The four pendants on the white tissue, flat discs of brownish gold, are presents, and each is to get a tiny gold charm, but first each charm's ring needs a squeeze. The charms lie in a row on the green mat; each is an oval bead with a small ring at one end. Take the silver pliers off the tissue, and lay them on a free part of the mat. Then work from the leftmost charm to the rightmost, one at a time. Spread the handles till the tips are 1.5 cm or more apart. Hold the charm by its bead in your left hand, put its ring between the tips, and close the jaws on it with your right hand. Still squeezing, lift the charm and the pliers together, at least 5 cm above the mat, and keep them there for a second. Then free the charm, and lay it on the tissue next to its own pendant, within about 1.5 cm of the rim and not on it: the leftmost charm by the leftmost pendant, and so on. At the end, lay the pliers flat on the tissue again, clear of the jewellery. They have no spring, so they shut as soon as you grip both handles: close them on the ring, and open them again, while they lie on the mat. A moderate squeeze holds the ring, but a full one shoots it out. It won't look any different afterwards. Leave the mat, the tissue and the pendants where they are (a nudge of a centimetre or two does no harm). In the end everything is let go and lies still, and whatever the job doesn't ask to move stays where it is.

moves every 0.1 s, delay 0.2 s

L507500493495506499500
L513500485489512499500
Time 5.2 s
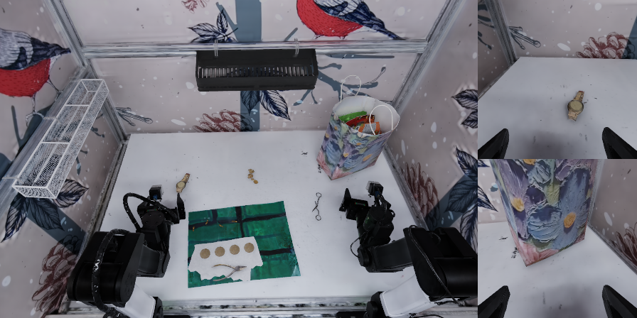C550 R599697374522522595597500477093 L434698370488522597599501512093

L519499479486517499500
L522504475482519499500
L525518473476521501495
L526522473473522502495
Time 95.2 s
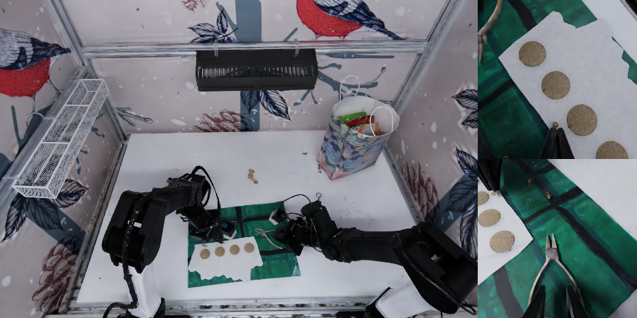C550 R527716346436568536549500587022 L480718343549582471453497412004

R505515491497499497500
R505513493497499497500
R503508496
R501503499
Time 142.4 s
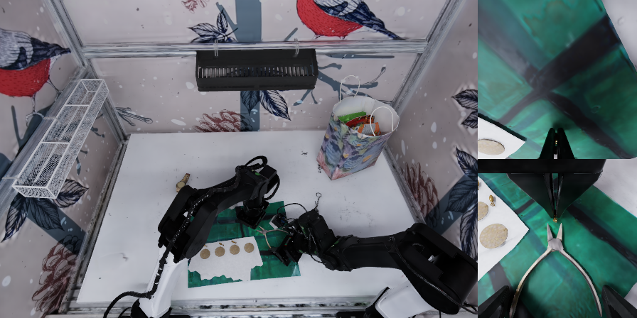C550 R528720343443571542559500581092 L511717355507600496554500584004

R500500500500500500495 L500503497
hold
hold
hold
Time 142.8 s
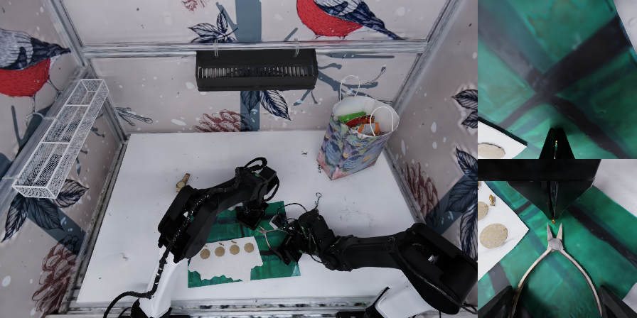C550 R528720343443571542559500581085 L510719355506600496554500584004

R500500500500500500493
R500500500500500500493
R500500500500500500489 L501501500
R500500500500500500492
R500500500500500500489 L501502500
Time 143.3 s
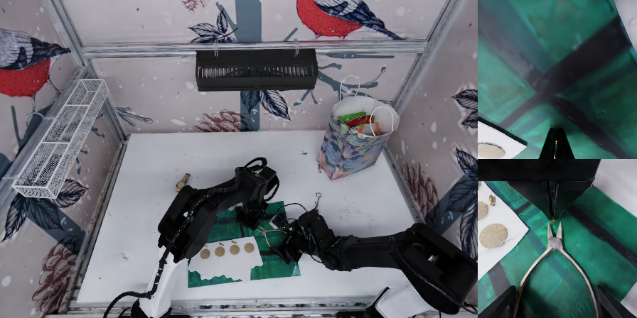C550 R528720343443571542559500581075 L510719355506600496553500585004

R500500500500500500492 L501502500
L501502500
L501502500
L501502500
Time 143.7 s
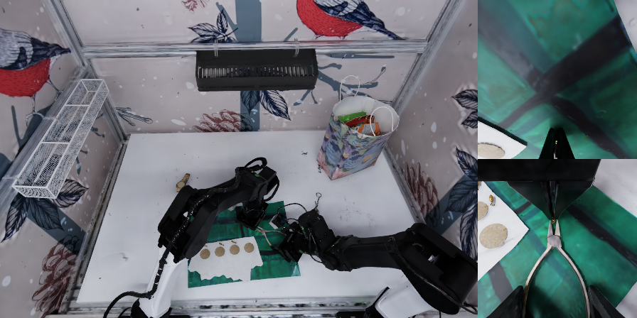C550 R528720343443571542559500581064 L510719355506600496553500585004

L501502500
L501502500
L501502500
L501502500
hold
L501502500
R500501500 L501502500
R500501500500500500490
R500501500500500500490 L501502500
R500500500500500500494
L501502500
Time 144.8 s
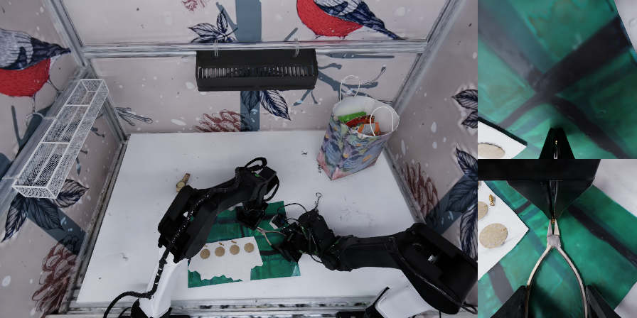C550 R528720343443571542559500581057 L510719355506600496553500585004

L501502500
L501502500
L501502500
L501502500
L501502500
L501502500
L501502500
L501502500
L501502500
L501502500
L501502500
R500499500 L501499500
R500497500 L501497500
R500494500 L501494500
R500490500 L501490500
R500484500 L501484500
R500479500 L501478500
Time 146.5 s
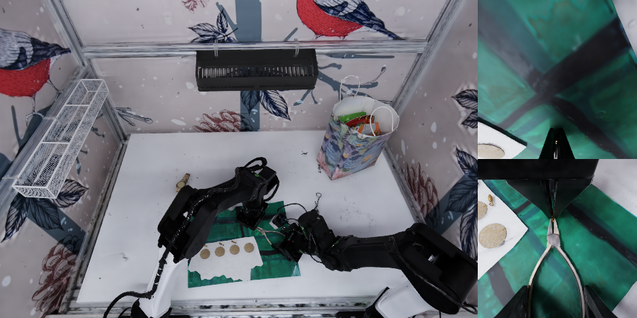C550 R529720343443571541559500580055 L510719355507600496553500585004

R499472502 L500471502
R497467504 L499465503
R497465504 L498462504
R497466505 L498460504
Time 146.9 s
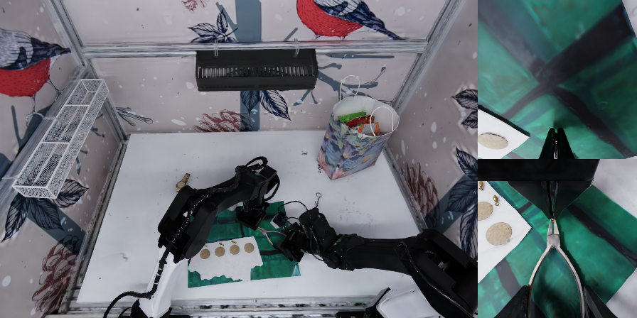C550 R529716342444573540559501580055 L511716354507600493553502585004

R496469504 L498462504503500499500
R496471505502500502500 L498464504504500499500
R496476505502500502500 L498468504504501499500
R496478505503500502500 L498471504504501499500
